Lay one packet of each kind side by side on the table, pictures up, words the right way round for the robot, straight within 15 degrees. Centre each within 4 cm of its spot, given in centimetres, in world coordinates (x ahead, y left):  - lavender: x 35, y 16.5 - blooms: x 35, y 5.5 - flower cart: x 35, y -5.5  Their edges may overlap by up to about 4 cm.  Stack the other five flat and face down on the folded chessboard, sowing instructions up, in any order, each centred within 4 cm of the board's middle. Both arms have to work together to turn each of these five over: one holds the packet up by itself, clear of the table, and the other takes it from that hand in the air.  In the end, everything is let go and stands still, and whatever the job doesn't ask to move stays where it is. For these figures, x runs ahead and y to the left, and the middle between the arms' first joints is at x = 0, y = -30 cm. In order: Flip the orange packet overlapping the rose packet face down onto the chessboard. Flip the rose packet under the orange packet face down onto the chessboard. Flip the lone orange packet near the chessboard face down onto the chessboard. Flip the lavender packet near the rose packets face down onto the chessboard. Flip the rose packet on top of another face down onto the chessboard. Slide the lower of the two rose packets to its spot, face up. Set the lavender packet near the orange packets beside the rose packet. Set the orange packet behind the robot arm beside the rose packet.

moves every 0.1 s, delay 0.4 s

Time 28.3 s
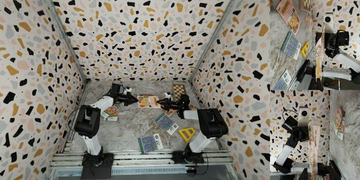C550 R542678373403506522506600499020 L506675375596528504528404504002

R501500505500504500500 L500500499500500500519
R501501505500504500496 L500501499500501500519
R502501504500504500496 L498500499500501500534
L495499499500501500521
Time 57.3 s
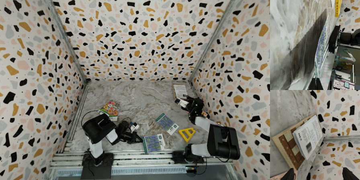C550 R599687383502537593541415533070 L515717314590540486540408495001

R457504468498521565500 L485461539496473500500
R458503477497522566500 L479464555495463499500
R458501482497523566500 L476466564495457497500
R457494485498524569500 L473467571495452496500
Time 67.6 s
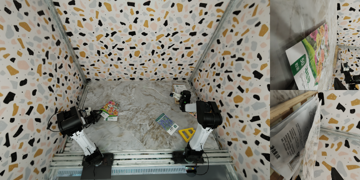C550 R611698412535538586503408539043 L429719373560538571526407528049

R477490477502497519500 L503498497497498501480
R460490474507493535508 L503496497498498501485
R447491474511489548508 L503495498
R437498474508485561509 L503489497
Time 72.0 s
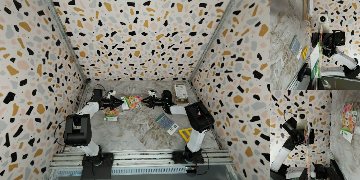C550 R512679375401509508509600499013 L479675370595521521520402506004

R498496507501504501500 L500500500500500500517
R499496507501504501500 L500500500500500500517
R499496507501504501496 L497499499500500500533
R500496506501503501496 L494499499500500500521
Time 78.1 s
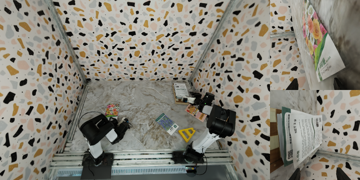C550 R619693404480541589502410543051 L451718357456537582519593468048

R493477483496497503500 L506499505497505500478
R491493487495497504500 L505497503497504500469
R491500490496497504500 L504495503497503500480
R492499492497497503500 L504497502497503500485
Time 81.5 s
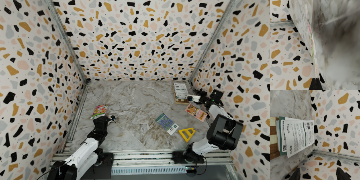C550 R618677396476543587504411545051 L427703351457550575525587457000

L503520505500501496500
L503520505501501496500
L504519501500501496500
L505518497498502496500
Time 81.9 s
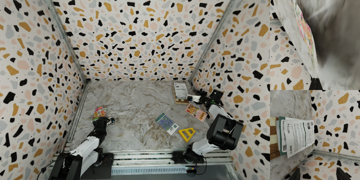C550 R618677396476543587504411545051 L426714350458558570527581448000

L504511497497502497524
L502507497495502497524
L503501494495501498532
L504494493498501499517
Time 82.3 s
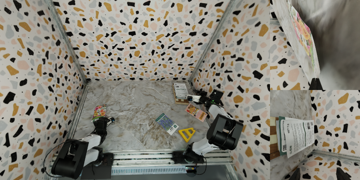C550 R618677396476543587504411545051 L425716352458556572528583452000

L509482489499501499519
L512476484499500499511
L508478484498499499505
L502484485496497500500
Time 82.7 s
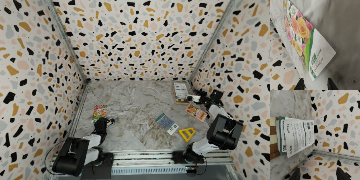C550 R618677396476543587504411545051 L426718350460560570529580448040

L507488486494500502500
L517485488495504503500
L539483493499513502500
L552483497503518502500
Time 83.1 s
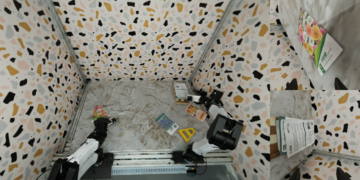C550 R618677396476543587504411545051 L430708348464556575529583452050

L568491500504524502500
L577496504506528502500
L585496509508530499500
L592491514512532495500
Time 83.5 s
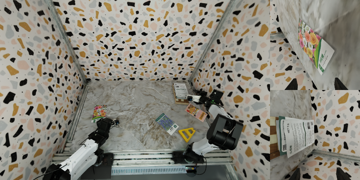C550 R618677396476543587504411545051 L446705346479558579516581444050

L599486517513535492500
L606483518513538489500
L613478518513540486500
L618476516513542485500
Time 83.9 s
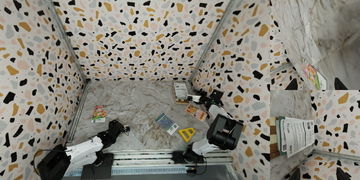C550 R618677396476543587504411545051 L470711345503559581489580441050

L619477512513544485500
L618478508512545485500
L608480504510543486500
L597481500509540487500
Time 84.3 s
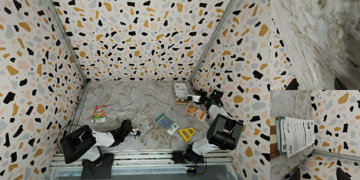C550 R618677396476543587504411545051 L495714350530556577474583450050

L574483496507532490500
L554488494505525493500
L532491493503516495500
L519494494502510496500
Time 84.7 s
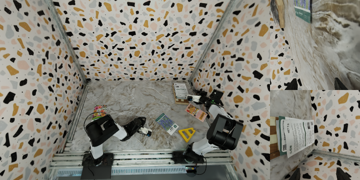C550 R618677396476543587504411545051 L530712354566546559466589470050

L511495496502506497500
L508496498501504498500
L507496499501503498500
L507496500501502498500
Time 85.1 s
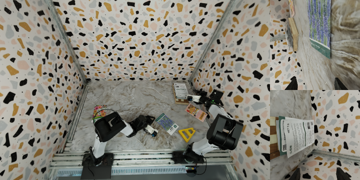C550 R618677396476543587504411545051 L538711353576542550465591477050

L506496500
L505497500
L503498500
hold
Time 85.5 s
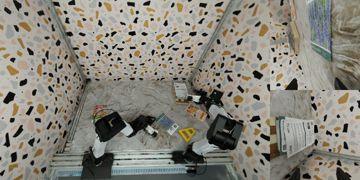C550 R618677396476543587504411545051 L539711352578541548465591478050

hold
hold
hold
R499504498500504500500 L500510503
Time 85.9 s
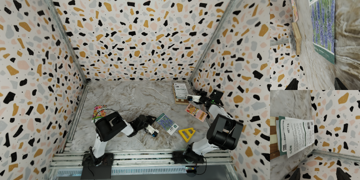C550 R618677396476543587504411545051 L541710353578540548466592479050

R498508495501508499500 L501519507
R496518489501517498500 L502524506
R491524484501524497500 L503521506
R492524482502533496500 L504512505
R498522482504540494500 L505511505
R504523481505545493500 L504513504
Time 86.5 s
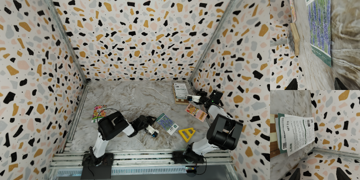C550 R618681395482544588506411546051 L541716353578542547465591478050

R509522480506548493500 L504516504
R513521477506550493500 L508517506498499503500
R515523475506552493500 L511518508497499504500
R515525472505550493500 L512517508496499505500
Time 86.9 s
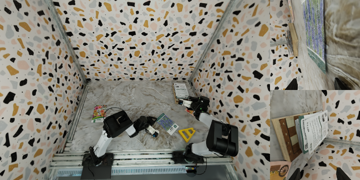C550 R610693389509548587513413547051 L544717356580536548469593481050

R515523469504548493500 L510516508496499506500
R516513473505540494500 L504515504495499507500
R514503479506532495500 L500514501496499506500
R513498484505521496500 L496511499496499506477
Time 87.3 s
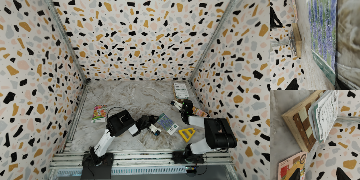C550 R607705383550547573524412540051 L550717360581533549471594483050

R510499486503513497500 L495507498496499505477
R507500488501508497500 L495504498497499505468
R504500491500505497500 L496498499498499503479
R503500493499503497500 L497495500499499502484
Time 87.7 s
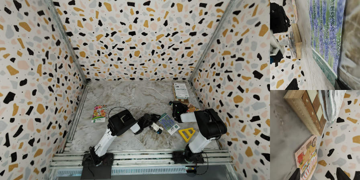C550 R608708380568542560531409529051 L552718361580535548470594482039

R502500494499502498500 L498491500
R501501495 L493486497
R501501496 L487482494
R501501497 L475471489499497501500
